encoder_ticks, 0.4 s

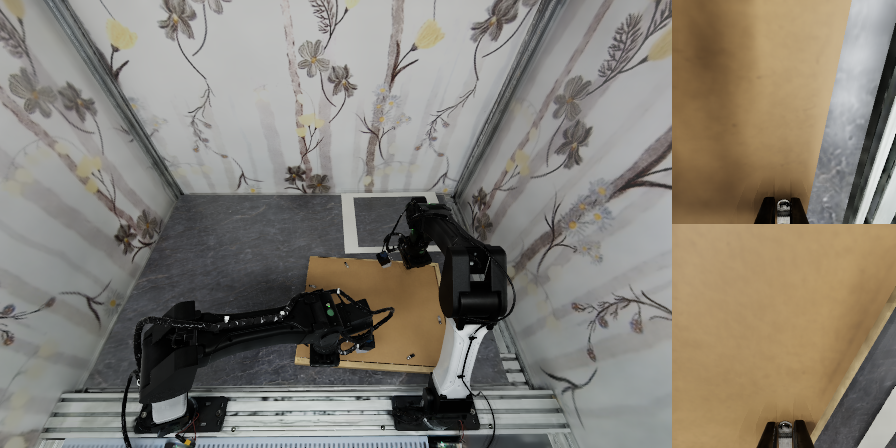R joints 0 117 90 -64 -1 -104, 385 -300 55, -1 1 -100, 97 24 -1, 8. L joints -70 112 86 -65 2 19, 125 -38 63, -2 2 -100, -100 -1 2, 8. Camera -60 -60 803, 64 -1 -77, -1 -100 1
2046,3374,3076,1321,2042,862,8,1255,3325,3028,1307,2073,2262,8

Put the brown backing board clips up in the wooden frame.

2047,3407,3065,1332,2029,854,0,1259,3336,3026,1301,2088,2266,0
